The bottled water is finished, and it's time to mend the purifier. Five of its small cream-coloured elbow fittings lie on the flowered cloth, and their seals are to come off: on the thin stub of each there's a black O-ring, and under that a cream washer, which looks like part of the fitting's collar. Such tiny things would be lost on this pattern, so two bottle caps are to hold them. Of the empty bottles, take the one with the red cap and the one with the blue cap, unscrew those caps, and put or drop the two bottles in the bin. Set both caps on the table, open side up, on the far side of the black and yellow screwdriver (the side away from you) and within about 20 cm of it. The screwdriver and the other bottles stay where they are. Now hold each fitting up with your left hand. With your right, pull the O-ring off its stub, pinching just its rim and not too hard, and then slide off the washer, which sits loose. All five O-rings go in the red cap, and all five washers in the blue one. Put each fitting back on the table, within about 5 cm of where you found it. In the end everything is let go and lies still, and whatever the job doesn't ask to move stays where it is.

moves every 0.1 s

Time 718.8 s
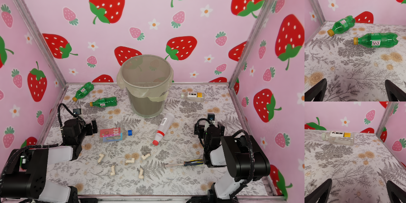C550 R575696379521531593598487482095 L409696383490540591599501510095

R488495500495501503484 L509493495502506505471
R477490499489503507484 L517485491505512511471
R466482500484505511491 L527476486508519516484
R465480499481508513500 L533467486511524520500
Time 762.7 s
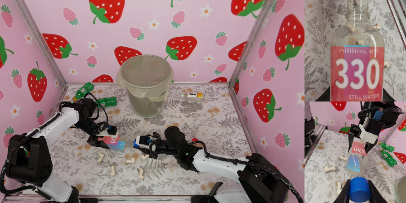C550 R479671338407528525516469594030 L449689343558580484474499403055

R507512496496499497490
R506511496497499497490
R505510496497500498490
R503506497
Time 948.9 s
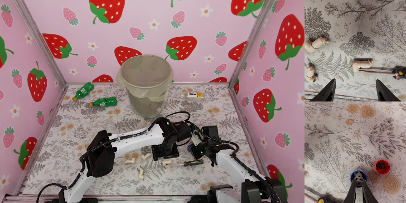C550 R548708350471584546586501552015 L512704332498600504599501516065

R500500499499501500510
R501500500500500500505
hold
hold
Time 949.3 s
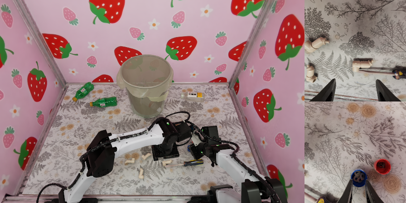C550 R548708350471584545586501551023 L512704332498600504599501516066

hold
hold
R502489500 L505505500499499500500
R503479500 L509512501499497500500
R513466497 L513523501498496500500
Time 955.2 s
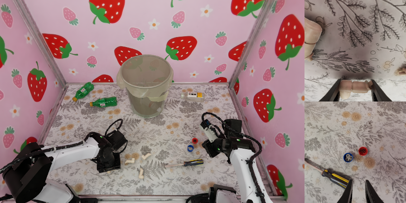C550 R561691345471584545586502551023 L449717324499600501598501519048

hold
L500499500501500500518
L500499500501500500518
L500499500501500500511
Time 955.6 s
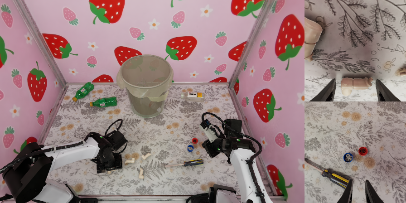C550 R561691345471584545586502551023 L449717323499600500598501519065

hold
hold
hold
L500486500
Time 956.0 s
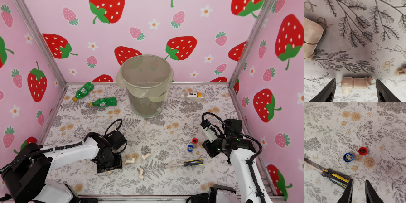C550 R561691345471584545586502551023 L449716324499600501598501519065

L500473500
L490454502
L481442504
L466445503
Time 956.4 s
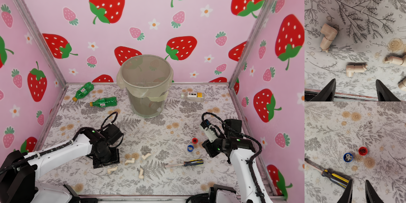C550 R561691345471584545586502551023 L447703327502600505598497521065

L457453499496501503500
L461468495495503504500
L470476494495504503500
L484485494496505502500
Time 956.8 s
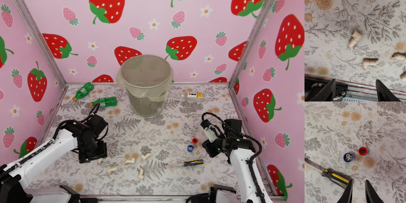C550 R561691345471584545586502551023 L436694327500600503597499523065

L492490497497504501500
L498493499499504500500
L500494501
L501494502
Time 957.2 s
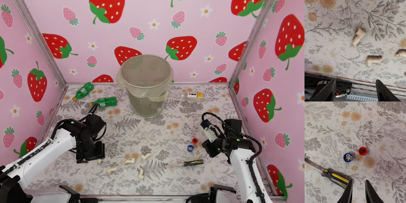C550 R561691345471584545586502551023 L434693326499600501598501520065

L501494502
L501495502
L501497501
hold
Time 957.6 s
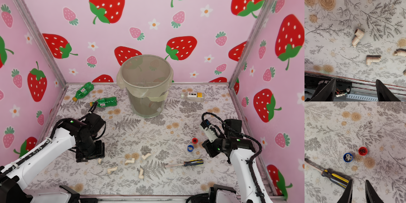C550 R561691345471584545586502551023 L435692326499600502598500519065

hold
hold
hold
hold
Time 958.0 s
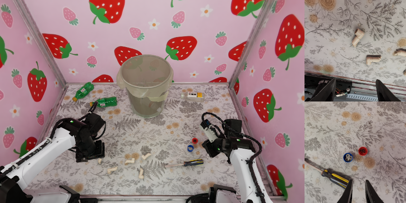C550 R561691345471584545586502551023 L435691326499600502598500519065

hold
hold
hold
hold
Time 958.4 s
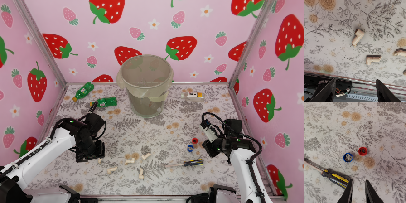C550 R561691345471584545586502551023 L435691326499600502598500519065

hold
hold
hold
hold
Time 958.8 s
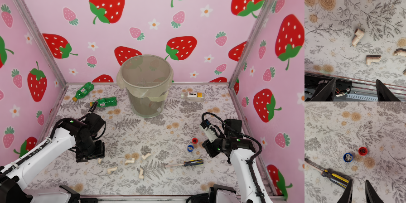C550 R561691345471584545586502551023 L435691326499600502598500519065

done
